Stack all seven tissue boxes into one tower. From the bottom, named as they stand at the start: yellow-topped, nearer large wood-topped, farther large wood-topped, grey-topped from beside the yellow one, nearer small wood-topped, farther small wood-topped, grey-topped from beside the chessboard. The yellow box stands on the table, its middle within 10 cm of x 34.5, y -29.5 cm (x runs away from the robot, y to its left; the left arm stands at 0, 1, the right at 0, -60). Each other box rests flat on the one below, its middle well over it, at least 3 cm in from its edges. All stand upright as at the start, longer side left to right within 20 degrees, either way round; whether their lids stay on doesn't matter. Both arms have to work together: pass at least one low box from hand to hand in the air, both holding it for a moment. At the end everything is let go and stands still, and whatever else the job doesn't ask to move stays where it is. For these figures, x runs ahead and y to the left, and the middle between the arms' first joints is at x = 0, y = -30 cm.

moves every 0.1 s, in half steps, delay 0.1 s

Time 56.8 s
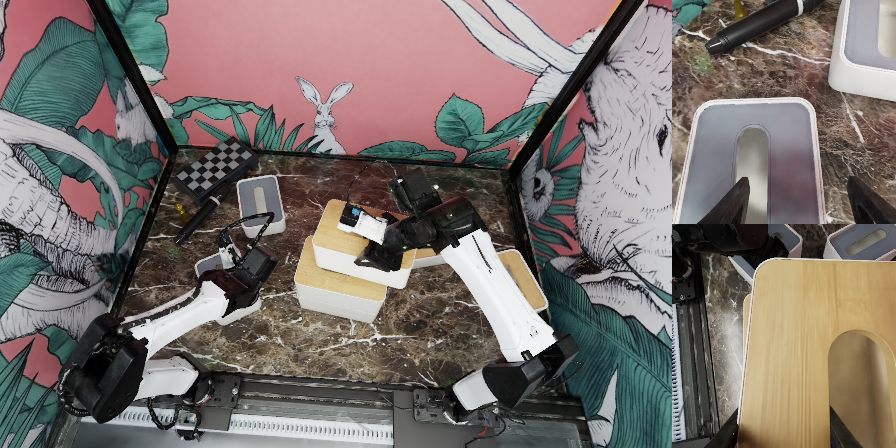C559 R515674336442581510526507596046 L441724351468571563589500545070

R466462490519498513490
R465464486519496513490
R467462488517498513490
R477458496517500513490
R480458500517500513490
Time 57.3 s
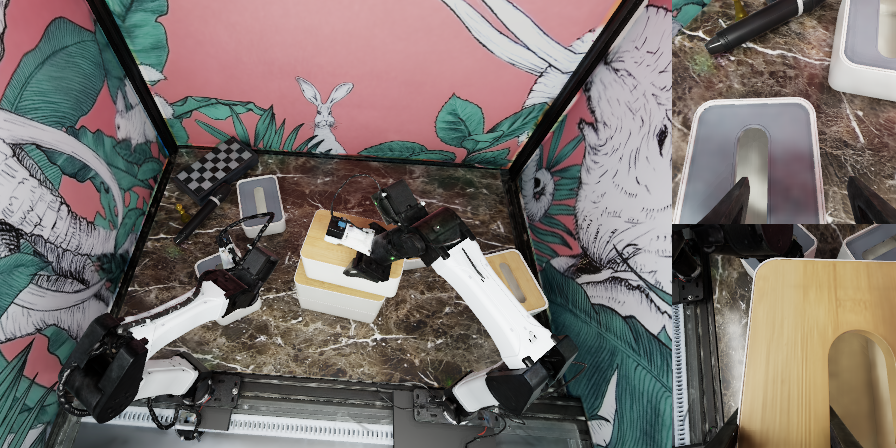C559 R510675332442581509523506597046 L441724351468571563589500545070

R480458500517500513490
R479460496517498513490
R477460496517498513490
R479458496517498513490
R479458498517500513490
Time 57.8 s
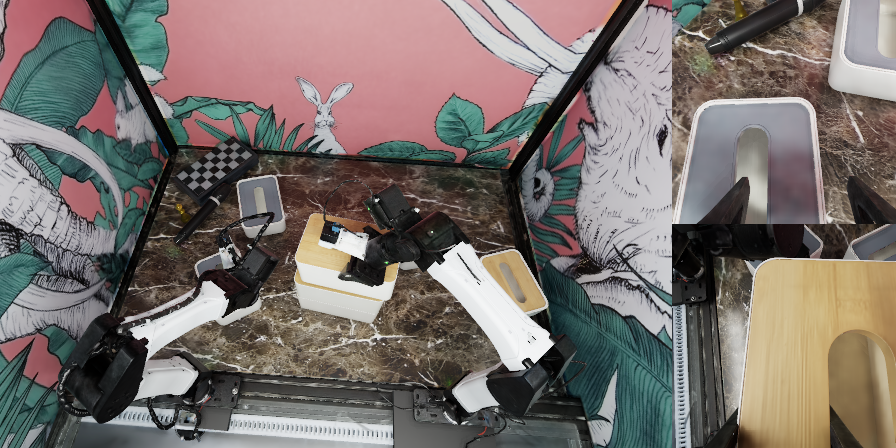C559 R508676330442581508522505598046 L441724351468571563589500545070

R484456501515500514490
R489456504515500514490
R491454508515502514490
R491454508515500514490
R491454508515500514490
R491454508515500514490
R491456508515500514490
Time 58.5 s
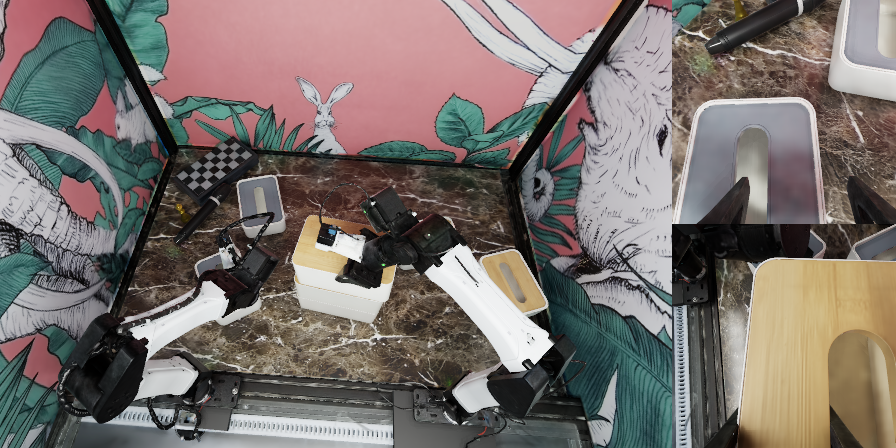C559 R507675330442581509521504598046 L441724351468571563589500545070

R493462505512500512490
R493472505510500508490
R494486503505500505490
R496498503
R498504498
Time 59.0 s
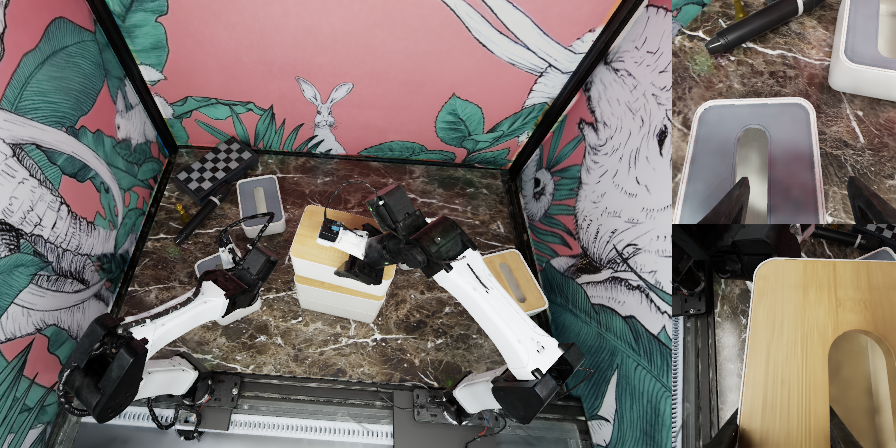C559 R506670331437577515522499598046 L441724351468571563589500545070

R498504498
R498504498
R500504498
R500504500
R500504500
R500504500
R500504500
R500504500
R500504500
R500504500
R500504500
hold
R500504500
R500504498496496499490
R500504498494492499490
R500504498494492499490
R502502498496494499490
R506514497 L497516496
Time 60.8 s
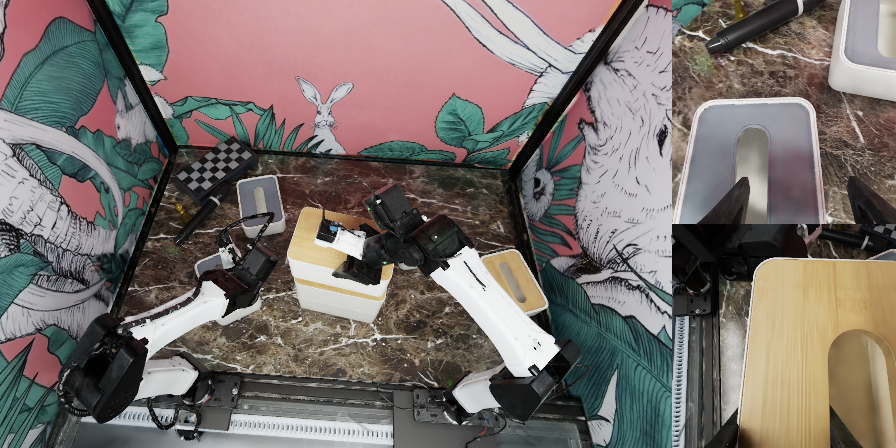C559 R505671330437577511518502598046 L441724351468571563589500545070

R509524496 L495534495500498500500
R509540496 L495552495
R510544498 L498560500
R505528503 L503554508
R503518506507498503490 L507544515
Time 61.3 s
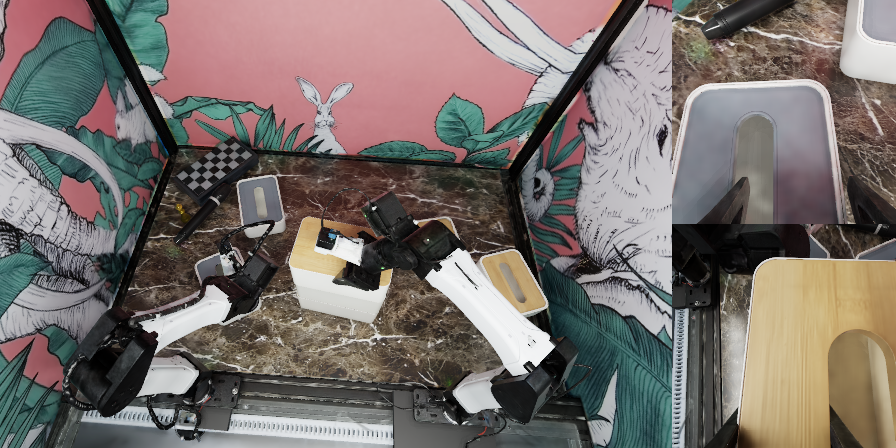C559 R505678329437577509518503598046 L440733349467572561589503546070

R503514504 L509524515506498497500
R506512501 L506514511
R506512501 L503506506
R506512501 L500506502
R506512501 L498508500
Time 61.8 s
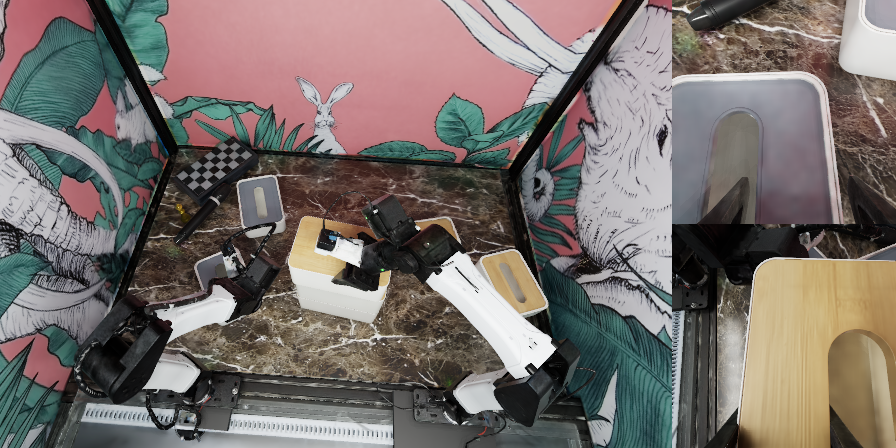C559 R505679329436577510517502598046 L441735351468571562589500546070

R506512501 L498508500
R506512501500500498515 L498508498500498502460
R506512501499500496515 L498504498500498502460
R506512501497500496514 L498500500500498502460
R506510497495502495500 L498500500500500502460
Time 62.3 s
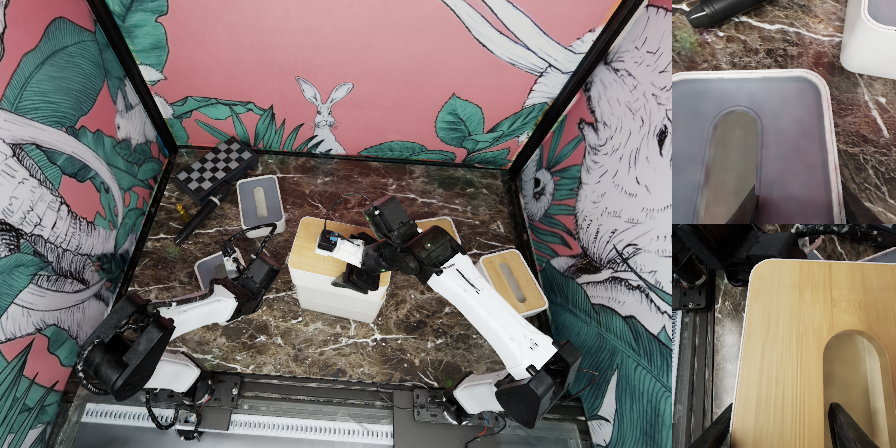C559 R505679330436576511516500599060 L441736351467571562589500546046

R505508495495502495500 L500500500500500502460
R505508495495502495500 L500500500500500502460
R511496494495502495500 L498484500
R517484495495502497500 L498468500
R525464493 L500432498500510502490
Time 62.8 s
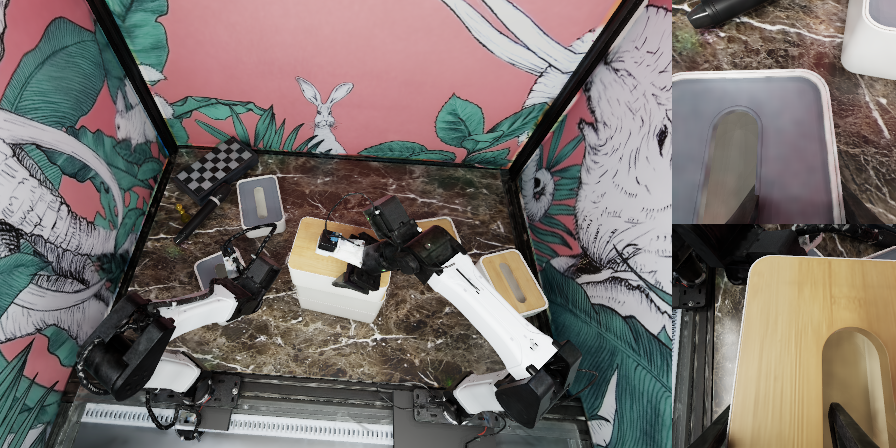C559 R506679330436576510517501599060 L441736350466571562588501547046

R531448494 L504396501502520502490
R531444490 L513376506506530499490
R530452488 L519380503502536500490
R530460486496500499500 L517394495496540503490
R522472488 L515428493493534505490
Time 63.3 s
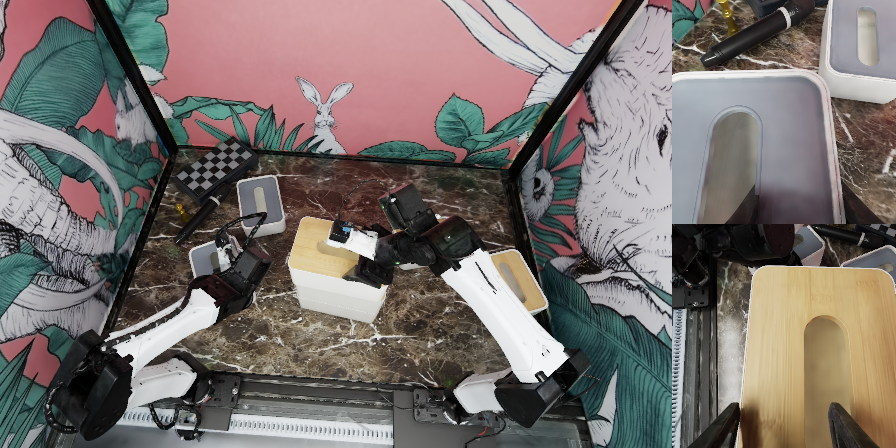C559 R512669330437576512519500598060 L442717351475569568593498535046

R528478489494502499500 L521426492494534503490
R535482492494506501500 L527418493496534503490
R544478494496508501500 L531398492500536500490
R535476490498506502500 L530408497504530497490
R536470485501506504500 L531410492504532497490
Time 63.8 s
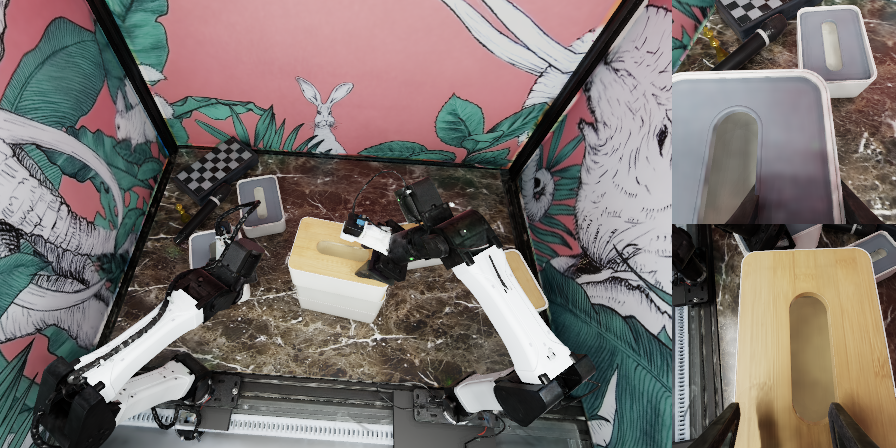C559 R518668331439578513524503597060 L444703350485569570598501521046

R540468487503506506500 L534412488500536500490
R549470489503510506500 L540398487502540498490
R536476487501506506500 L537406489505534495490
R536482485501506506500 L536408487505536495490
R538488487499508506500 L540408483504538497490
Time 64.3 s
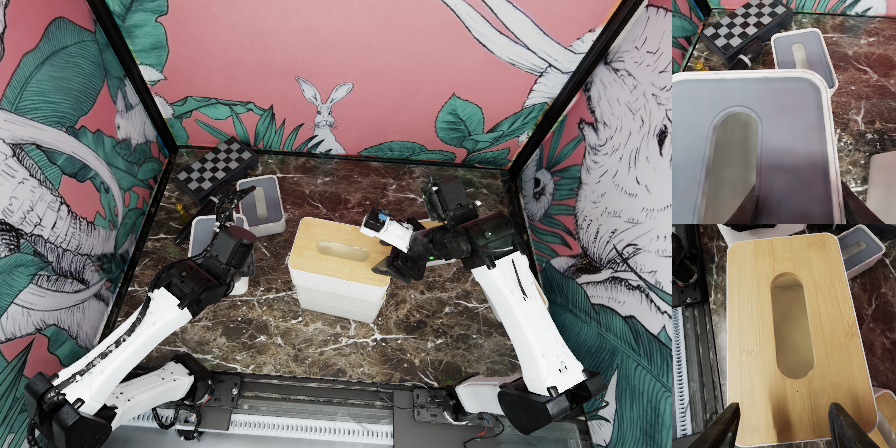C559 R526665332438577518531502595060 L449691349495570571600502506046

R547494489499510504500 L543394482503542495490
R534494488499506504500 L540408487505536495490
R532498488499506504500 L542414484504538497490
R536502487499508504500 L545420481502542498490
R545506490499512504500 L551404480504546497490
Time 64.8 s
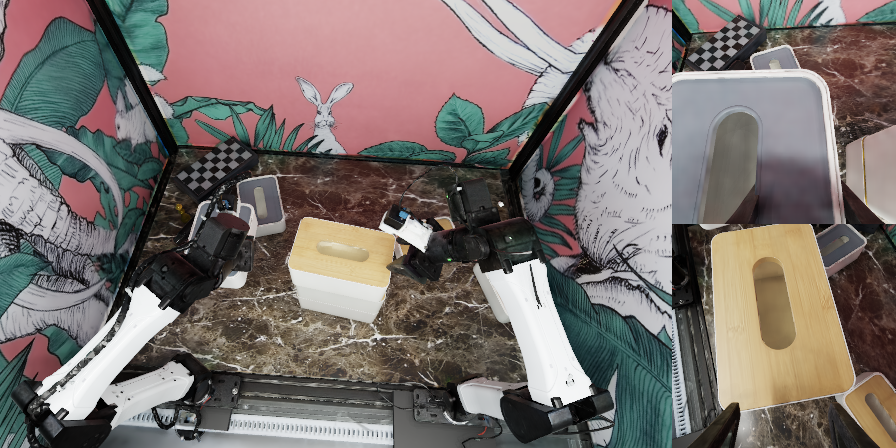C559 R535665333439576524539503592060 L454677347507571571599502488046

R530500488499508504500 L541418482507538495490
R533504490501508504500 L545418480507542495490
R537512493501510506500 L550420475503546495490
R540514495501512506500 L551416478505546495490
R545516500503514506500 L560410475507552493490
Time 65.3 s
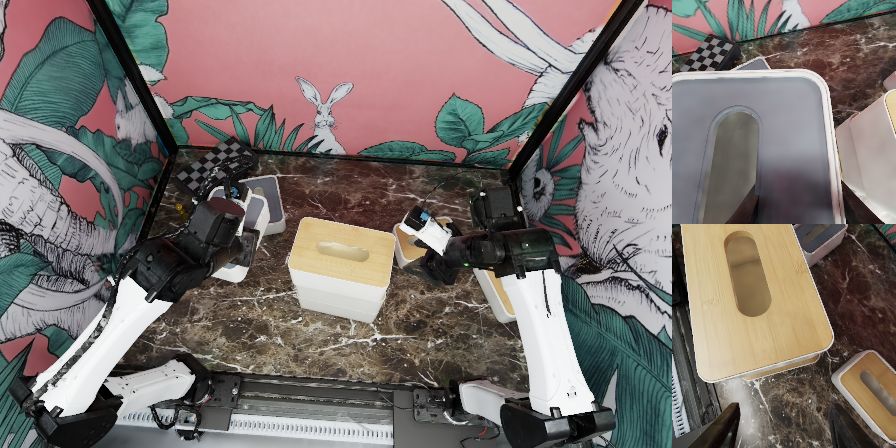C559 R545668333441576529549505587060 L461664346521570568595501469046

R547516503507516507500 L566416470505558495490
R556526508507520505500 L573424466505566495490
R556530508509520504500 L577430466505568493490
R555530512509518504500 L574446462505570493490
R553532513511518506500 L576452462505572493490
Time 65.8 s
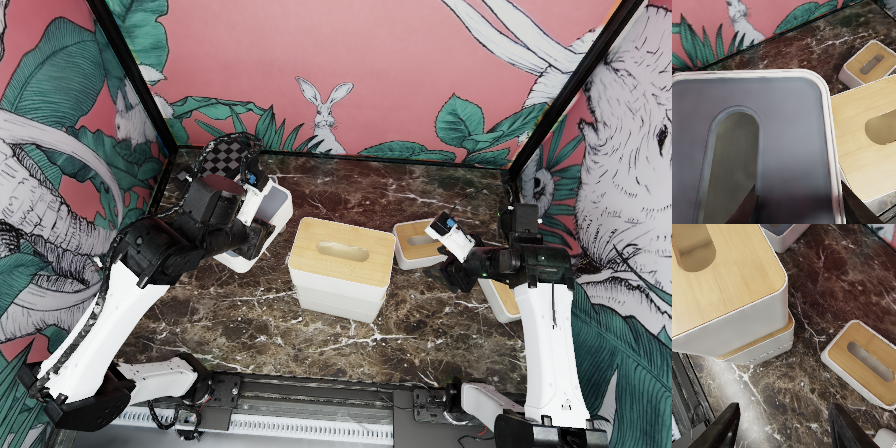C559 R558676334446575539563506578060 L472655344539572557582501443046

R554532515511520504514 L576458462507572493490
R552534515513520504514 L578460461508572490490
R552530517513520504508 L578462461508572490490
R554532519513520504500 L578462459510572488490
R554534519513520502500 L580464459510574486490
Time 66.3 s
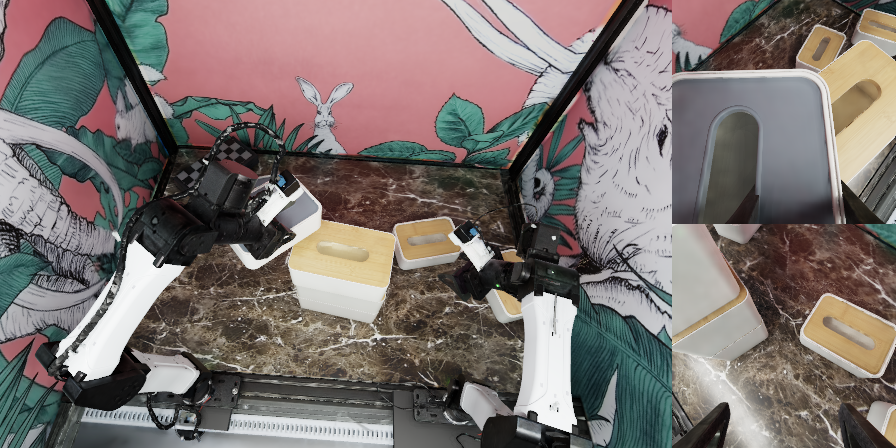C559 R570686336452573549576506565074 L483655341555575538558499418046

R554534519513520502500 L580466457510574486490
R552534519514520499500 L579468455510574486490
R555532520514520499500 L579468455509574484490
R555532522514520499500 L575472454507574484490
R559532524514522499500 L575472452507574482490
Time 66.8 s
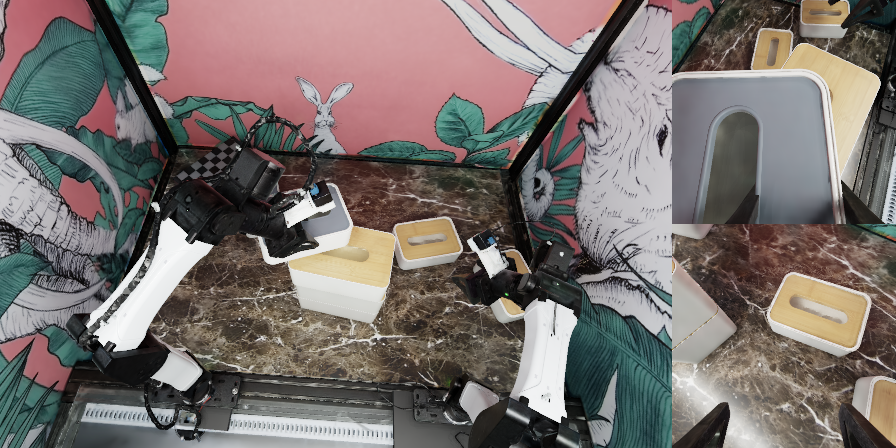C559 R583696338461572558585504552074 L496658338563576515525498403046

R559534524512522500500 L572474450507574482490
R559538524511524502500 L572476448505574483490
R562540525511524502500 L564474450505568483490
R562540525511526502500 L554472451503562481490
R564540525510526500500 L534470453503546481490
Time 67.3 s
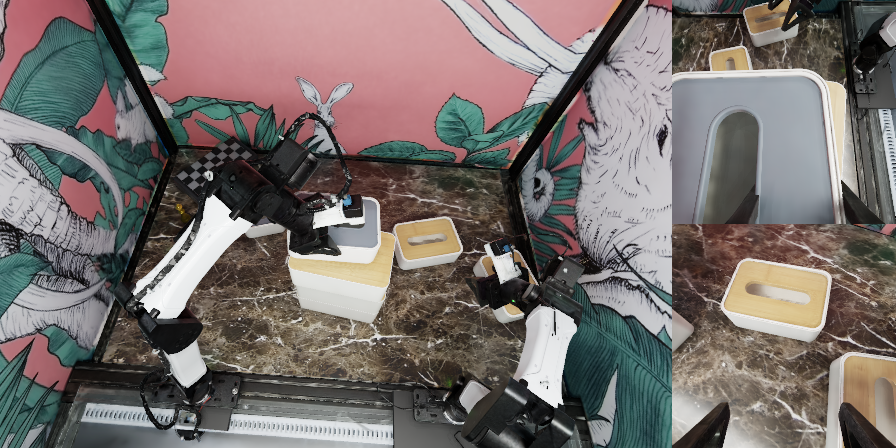C559 R595706340472570566593502537074 L509661335564576493491498400046

R564538527510526500500 L519464458501532482490
R568538526510526498500 L509460462501522482490
R567538524510526498500 L510458466500518480490
R551524521509520496500 L513458469500516480490
R546520518508518497500 L513460471500516480490
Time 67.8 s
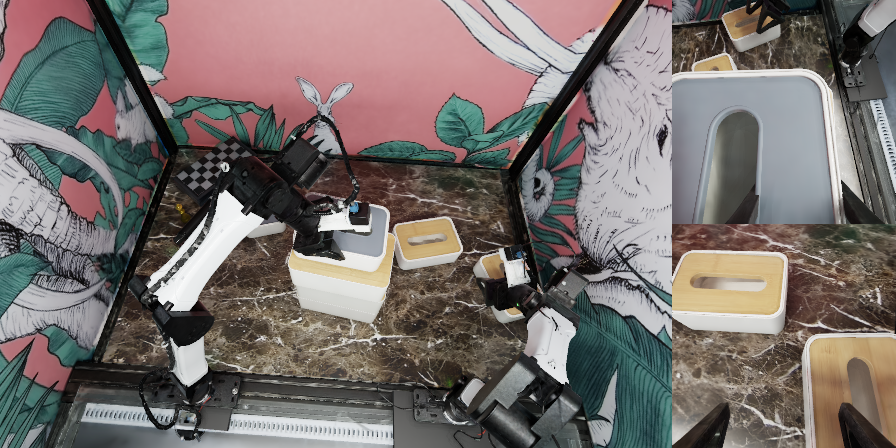C559 R605716343481567572597503523074 L509661334563576487483498402046

R544516518507518495500 L511460474499514482490
R545520514506518497500 L508466478499510484490
R539522511504518497500 L505476483498506488490
R530512509504512497500 L502492489497504494490
R526508507502512498500 L499494494
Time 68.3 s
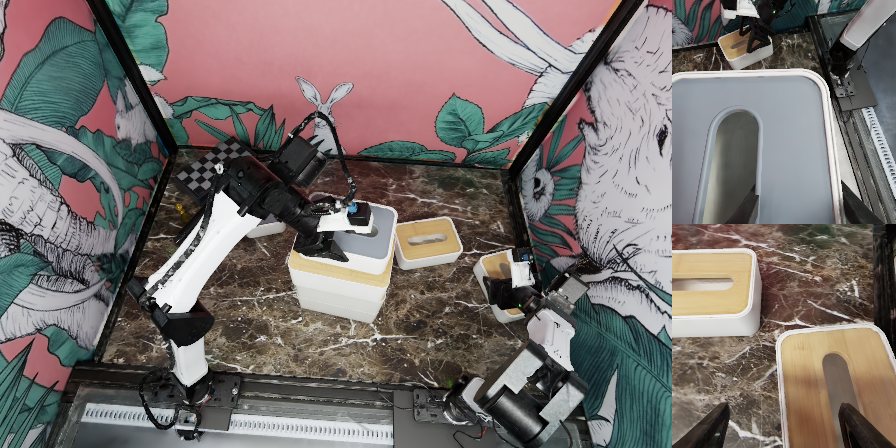C559 R611720345488565575599501515074 L511657331568571483477499403046

R525508505502510498500
R523512506502510498500
R523516504500510498500
R521516504500512498500
R523514504500512498500 L501504504
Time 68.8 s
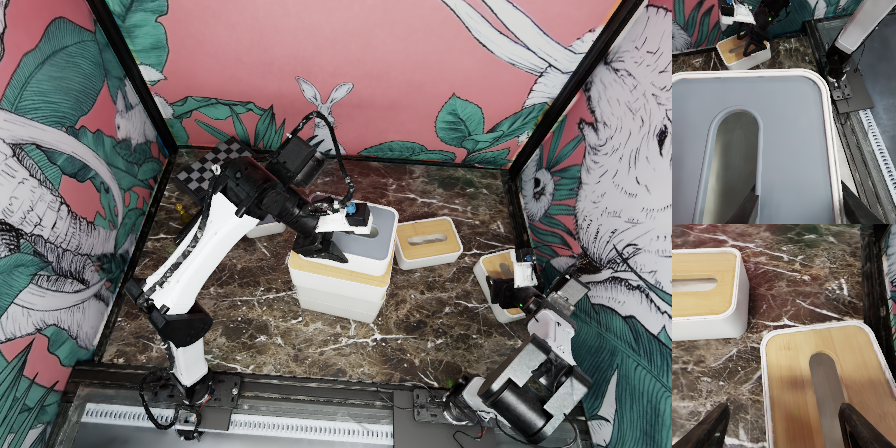C559 R614721346491565576599500512074 L511656330569570483476500403046

R519510503500510500500 L501504504
R514506501500508500500 L501504504
R511502502 L501504504
R508502501 L501504504
R508504501 L501502504
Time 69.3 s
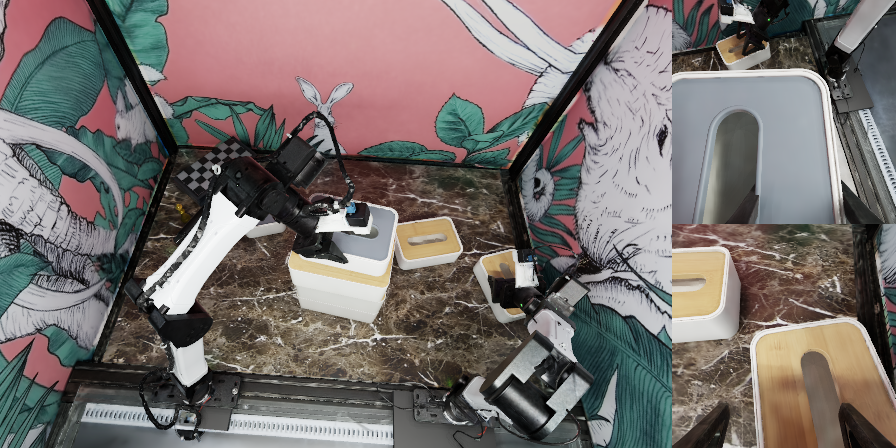C559 R615722346493564576600500509074 L511656330569571483476499403046

R508504501 L501502504
R506504499
R504504499
hold
hold
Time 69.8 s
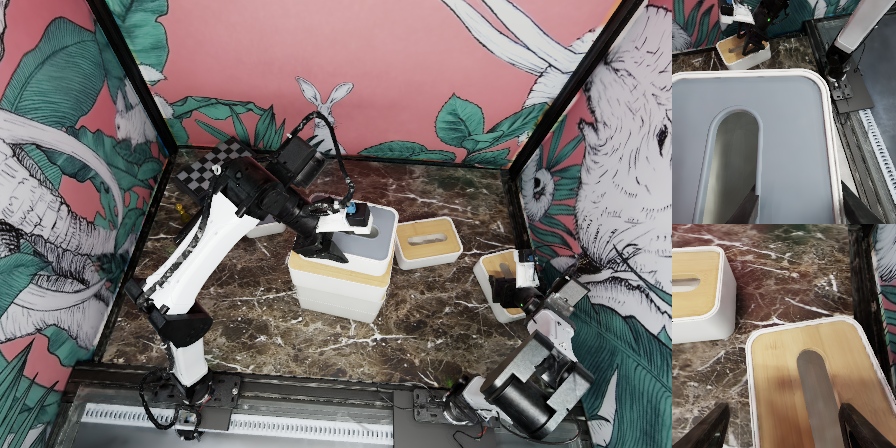C559 R616722346495565576600500507074 L511656330569570483476499403046

hold
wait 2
R498516498 L498514500502498502490
R493534495500498500500 L495528497
R495550497 L493538497503496504490
R498552500 L496532499506496499490
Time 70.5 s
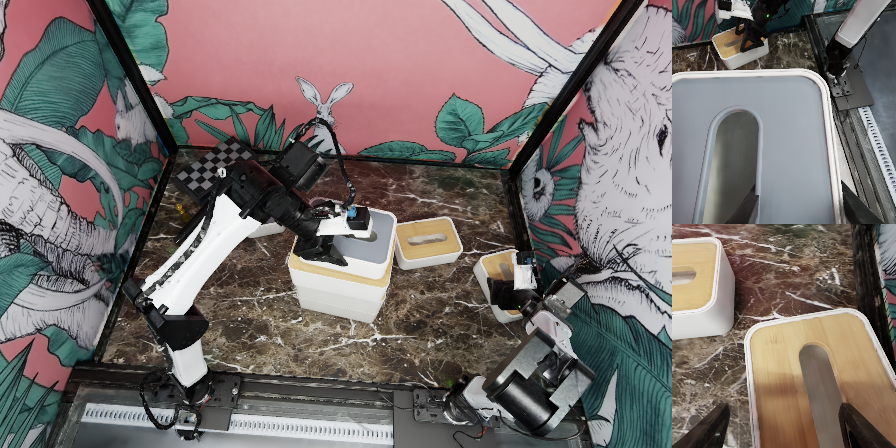C559 R615728345493566575600502507074 L510662329566572481477496403046

R508538509505498495500 L503518506509496496490
R511526514507498493500 L505514507508498497490
R511508514507498493500 L505510505
R503504508503498495500 L503508504
R498504500 L502508502
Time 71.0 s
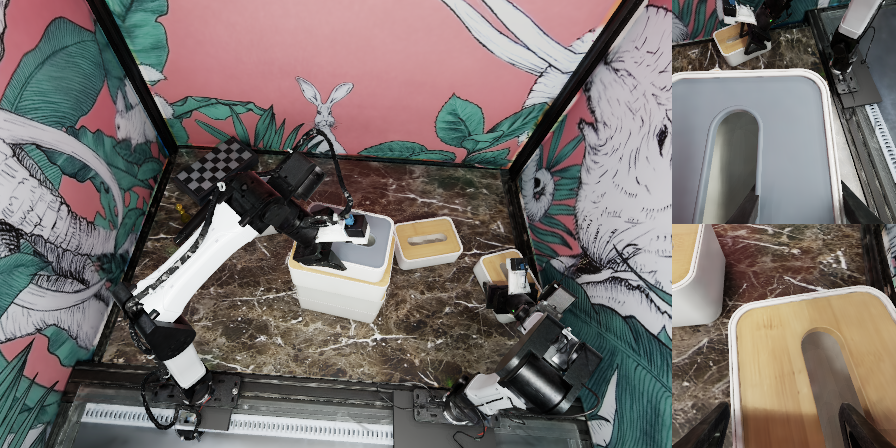C559 R617734346495564576600499507074 L511665330568571484477500403046

R496504501 L500508500
R496504499 L500510500
R496504499 L500510500
R496504499500498500460 L500508500500498502516
R496504499498498500460 L500508500500498502516
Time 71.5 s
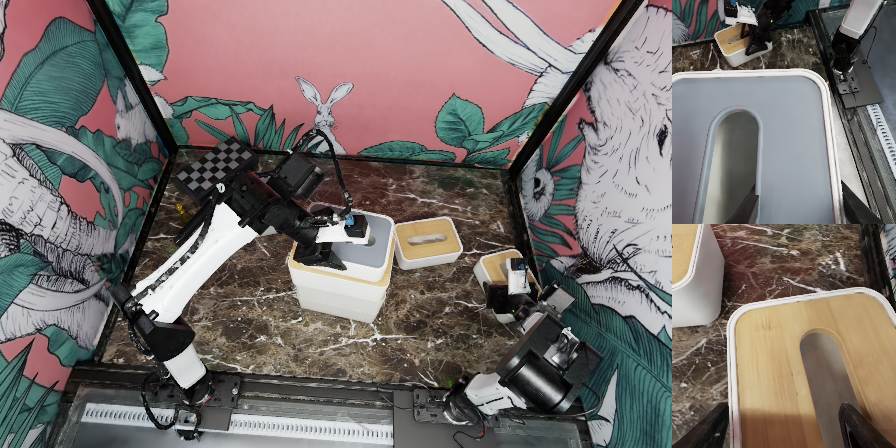C559 R616734346495564577600499508056 L511665330569571485477501403046

R496504499498498500460 L500508500498498502515
R493504497498498502460
R495504497498498502460 L495500497
R495504497498498502460 L495500497
R493504497 L495500497
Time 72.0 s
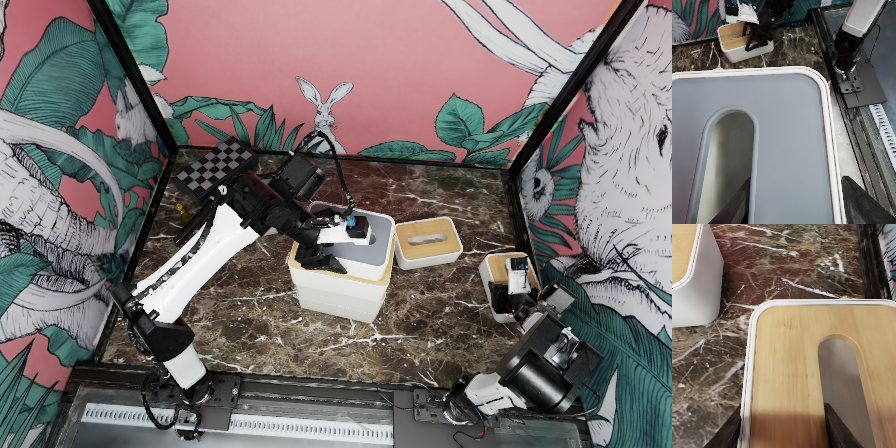C559 R617734346496564577600498507047 L511666330568572485478501402060

R493488497 L489488498
R493474497 L484478499498500498500
R483440497 L474460503499500494500
R473406499501496504490 L469448506498502490500
R468386504504494501490 L469444508498502488500
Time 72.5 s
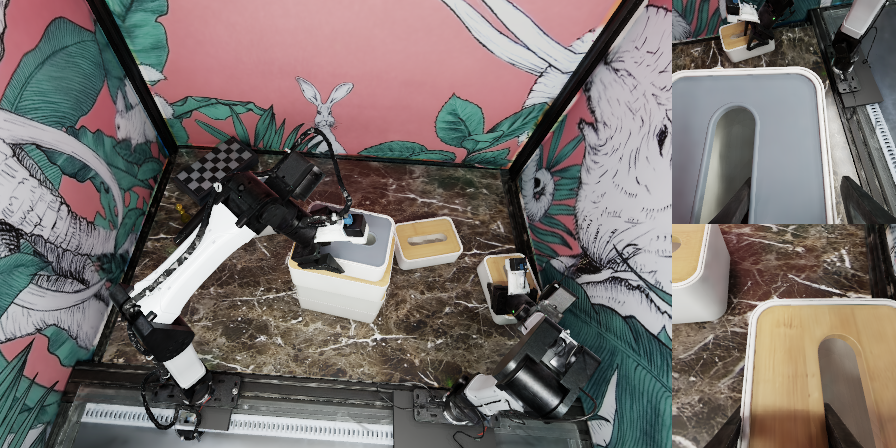C559 R614731344492567573600502509047 L508662331569571487480501402060

R468374514509492494490 L472450503496504489500
R464378515511490494490 L477462498492506491500
R476406513509494494490 L486480499491506496500
R476408511509494496490 L483486509490498492500
R474400511511494494490 L479488516490490488500
